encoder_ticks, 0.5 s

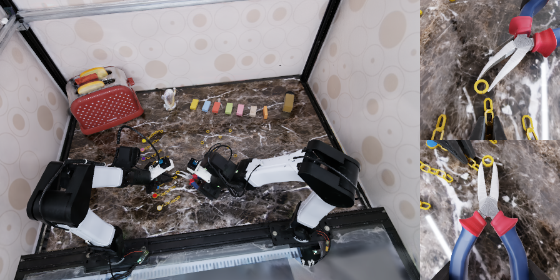R joints 58 90 40 -4 0 0, 199 0 34, 32 48 -82, 83 -55 0, 64. L joints -12 91 28 0 44 55, 246 134 13, 17 -74 -64, -98 -22 -1, 8. Camera -178 -2 859, 57 -4 -82, -11 -99 -2
2709,3075,2503,1998,2053,2052,64,1912,3087,2361,2052,2549,2675,8

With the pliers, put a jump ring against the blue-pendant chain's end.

2712,3101,2501,1995,2053,2042,24,1912,3087,2361,2052,2549,2675,5
